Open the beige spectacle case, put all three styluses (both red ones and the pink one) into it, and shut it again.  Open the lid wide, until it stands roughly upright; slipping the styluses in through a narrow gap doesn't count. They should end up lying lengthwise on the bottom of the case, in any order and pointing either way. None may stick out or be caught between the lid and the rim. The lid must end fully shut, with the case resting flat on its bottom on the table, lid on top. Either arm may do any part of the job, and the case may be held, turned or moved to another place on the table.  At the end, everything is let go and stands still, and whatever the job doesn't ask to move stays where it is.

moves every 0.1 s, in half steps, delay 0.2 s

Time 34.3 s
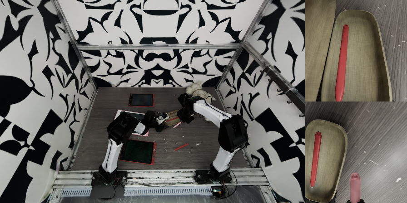C552 R551702375494599510549512414008 L528719375583547530536497407054

R476530540513518505494
R479528525513504501494
R485528517510498498494
R489526517508496498494
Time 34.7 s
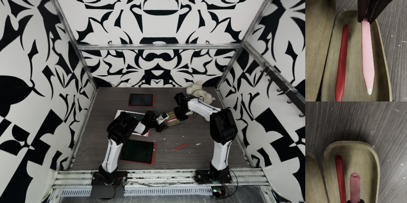C552 R547712381492599513533515407008 L528719375583547530536497407054

R493520518508496498494
R495518515507498496494
R497510513507498496494
R496504511505496497494
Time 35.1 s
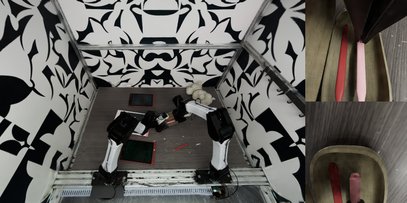C552 R546717381492599513533515407008 L528719375583547530536497407054

R498496511505498497494
R500492510505498497494
R500492510505498497514
R500490508505498497507
